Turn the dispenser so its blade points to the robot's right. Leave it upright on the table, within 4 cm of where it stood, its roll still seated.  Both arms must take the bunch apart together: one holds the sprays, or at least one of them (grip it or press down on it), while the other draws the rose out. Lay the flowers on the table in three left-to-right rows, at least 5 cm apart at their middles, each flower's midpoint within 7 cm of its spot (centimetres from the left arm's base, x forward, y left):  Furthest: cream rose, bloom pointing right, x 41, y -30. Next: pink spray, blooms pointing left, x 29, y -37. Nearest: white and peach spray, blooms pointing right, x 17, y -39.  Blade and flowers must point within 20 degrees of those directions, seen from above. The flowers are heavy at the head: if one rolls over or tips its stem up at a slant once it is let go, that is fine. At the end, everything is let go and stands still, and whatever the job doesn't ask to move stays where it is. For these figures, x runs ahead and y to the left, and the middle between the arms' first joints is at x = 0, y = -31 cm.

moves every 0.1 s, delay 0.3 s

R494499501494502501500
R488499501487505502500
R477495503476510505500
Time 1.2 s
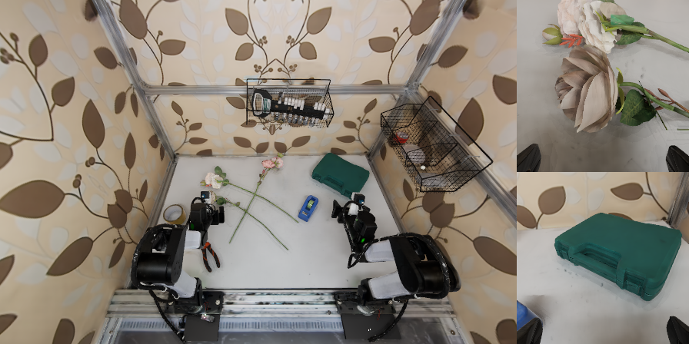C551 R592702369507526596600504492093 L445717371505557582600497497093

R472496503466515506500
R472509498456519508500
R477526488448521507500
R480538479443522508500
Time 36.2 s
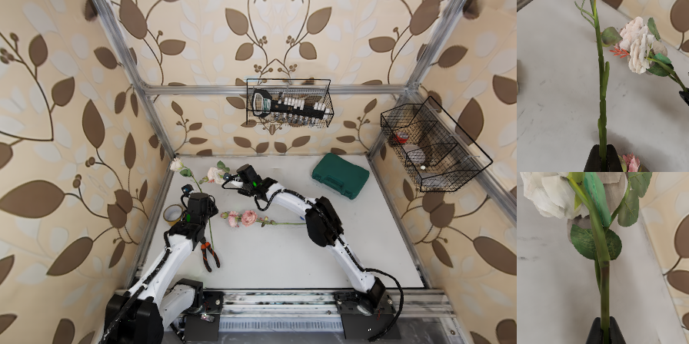C551 R477706400464563569536442573003 L445689360491562578587466537002

hold
R500504500
R500504500
R500504500
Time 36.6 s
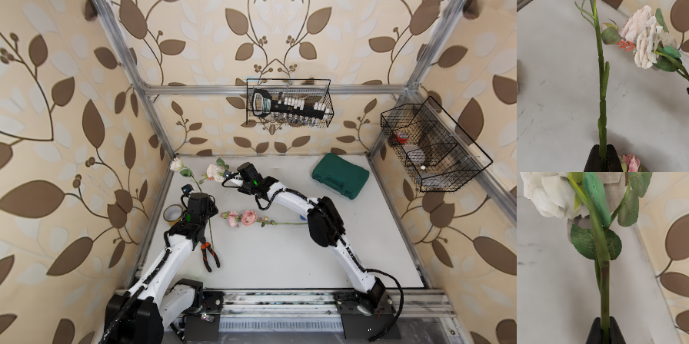C551 R477702401463561570537441572003 L445689360491562578587466537002

R500504500
R500504500
R500504500
R500504500
R500504500
R500504500
R500504500
R500504500
R500504500
R500504500
R500503500
R508501495499505500497
R516499490498511500497
R531493480497521500497
R542475474498530502497
R547459468500536504497
R549453467502539505497
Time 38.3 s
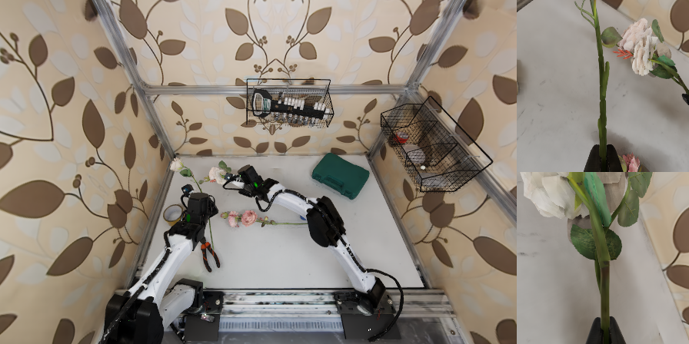C551 R480708399467565569539443572003 L445689360491562578587466537002

R554461466501541504497
R560474464499542502497
R565485460497543501497
R567488457497543500497
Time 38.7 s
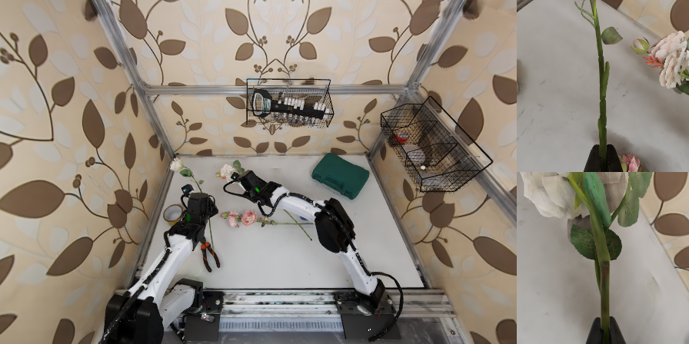C551 R493699390490565575563446556003 L445689360491562578587466537002

R567487454498543500497
R567484452499542499497
R567482450500542499497
R567480449501542499497
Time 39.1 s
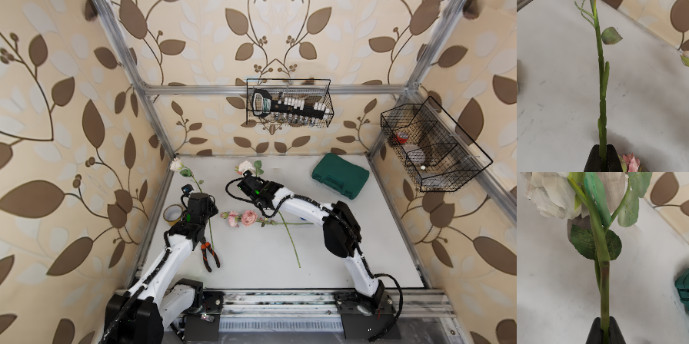C551 R506698381513569571580450534003 L445689360491562578587466537002

R567479448503542499497
R567480446504541499497
R567485442504541498497
R567491438502540497497
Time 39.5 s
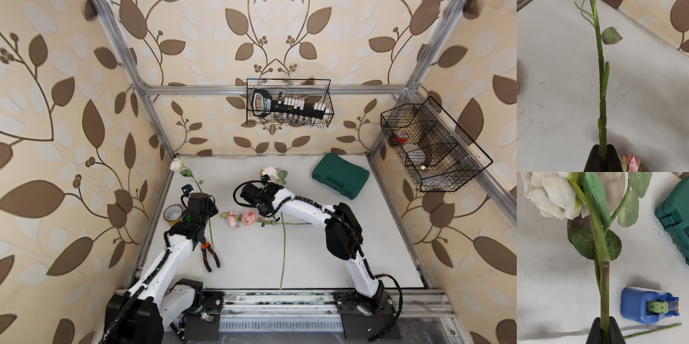C551 R524699367539573555589454498003 L445689360491562578587466537002

R564497435501540497497
R563501433501540497497
R562502432501540497497
R561502431502540497497
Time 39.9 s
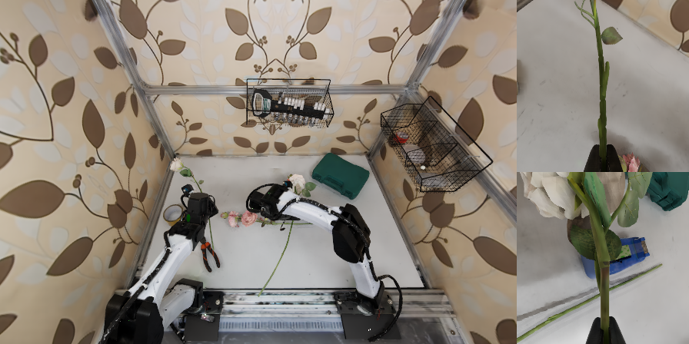C551 R541699353556574538582457463003 L445689360491562578587466537002

R558504435501539496497
R555506438499539494497
R544513451495538489497
R534519462490536485497
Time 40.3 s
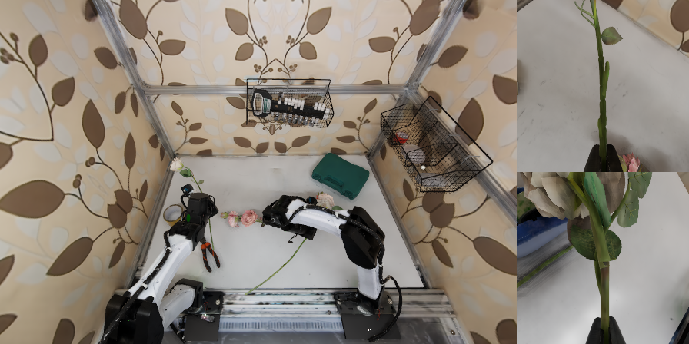C551 R557705334564575516564459435003 L445689360491562578587466537002

R522525474484532482497
R517530478478529480497
R512523483482520484497
R508514488488512488497
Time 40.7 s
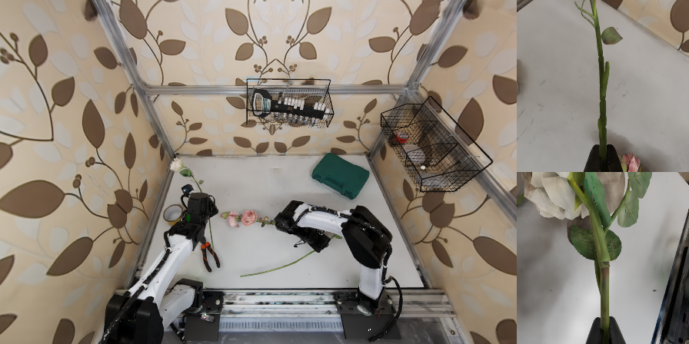C551 R566714324569571487534452419003 L445689360491562578587466537002

R508501489492505491497
R506500489493502493497
R507500489492502494497
R507502489493501494497
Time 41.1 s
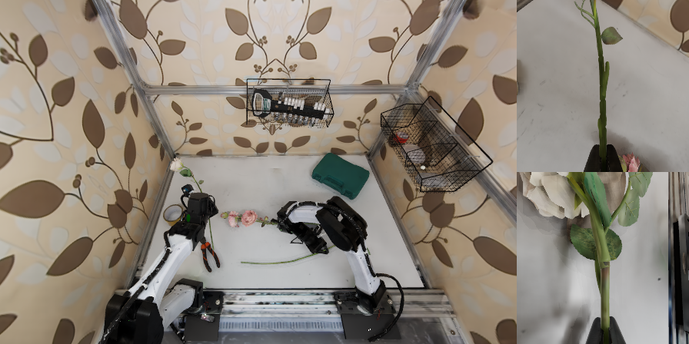C551 R568725323571563469516442420003 L445689360491562578587466537002

R507502489493501494497
R506502490493501494497
R506502490493501495497
R506502490492501495497
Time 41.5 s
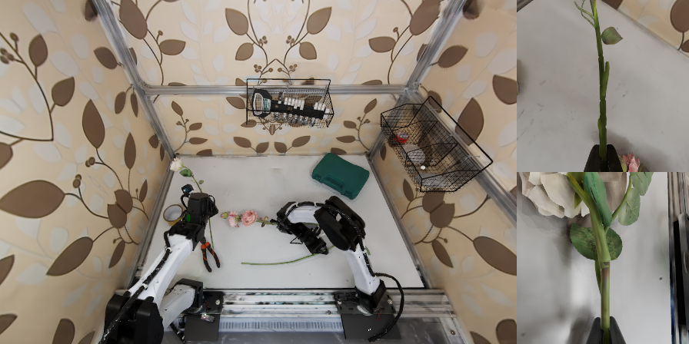C551 R569725322572562468515442420003 L445689360491562578587466537002

R506501490492501495497
R506501490492501495497
R506501490492501495497
R506502490492501495497
R506501490493501495497
R506501490493501496497
R503495492495502498497
R501488494497504500497
R502486490495506500497
R503485485492509500497
R504487482491509499497
R504489480489509498497
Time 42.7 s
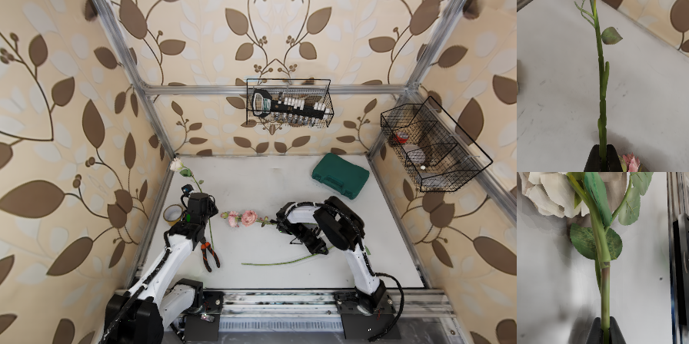C551 R569725322572562468514442420003 L445689360491562578587466537001

R504492480489508498497
R504494480489507498497
R504496480489507498497
R504497480489506497497
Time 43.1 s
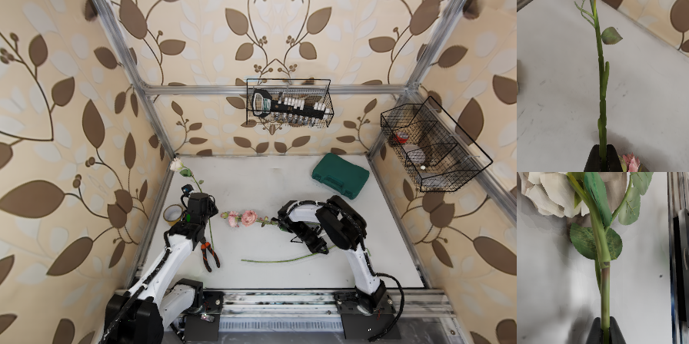C551 R569725322570563466513442419003 L445689360491562578587466537001

R504497480489506497497
R504497480489506497497
R504497480489506497497
R504497480489506497497
R503497481490506497497
R503496482490506497497
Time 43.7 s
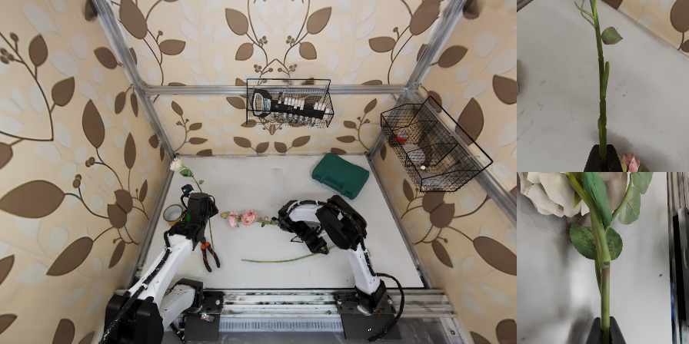C551 R569725322569563465512442419003 L445689360491562578587466537001

R503496482490506497497
R503496482490506497497
R502498492495503499497 L506500502500505500499
R500499502500500500497 L511500504500510499499
R500499502500500500514 L522500509500520499499
R500499501500500500508 L530499513501528499499
R500498506502497500505 L535498516501534499499
R503493507502494497500 L540496517503538499499
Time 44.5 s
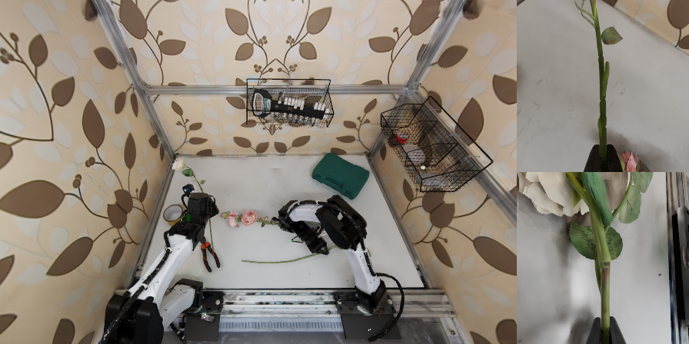C551 R569725322568563464512442420005 L447690360497563578589466531001

R503492510503492497500 L542494517504540499499
R503492514505491498500 L544495516504541498499
R501480516505489498516 L544496515505541498499
R499468518505488498516 L543496514505541497499
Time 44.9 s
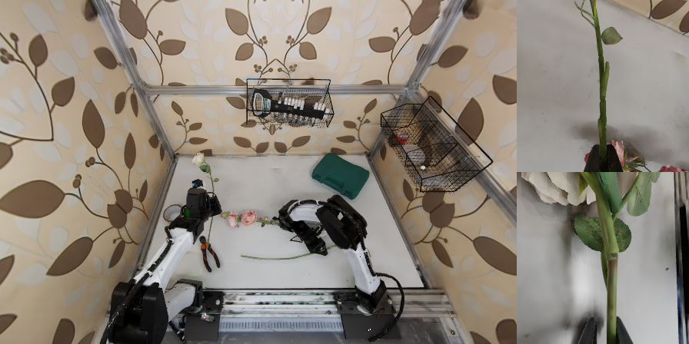C551 R568727322566566464512443418011 L456691365520565573594466504001

R496454520511485501510 L543498512505541497499
R497441518516484503500 L542499510505540497499
R511428514518479503500 L542503508504540497499
R524423513518476502500 L542507504502541496499
